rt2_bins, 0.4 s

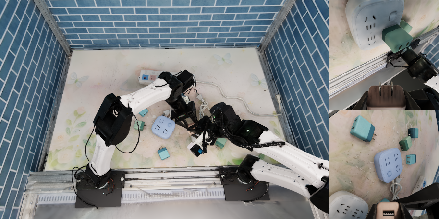R 159 -81 142, 25 66 -70, 50 53 68, 26. L 191 -86 134, -50 -53 -69, 11 -83 55, 40. Camera -131 50 901, 46 -3 -89, -3 -100 1

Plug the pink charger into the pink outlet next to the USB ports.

0 128 127 127 126 130 128 255 127 127 128 127 130 128 91
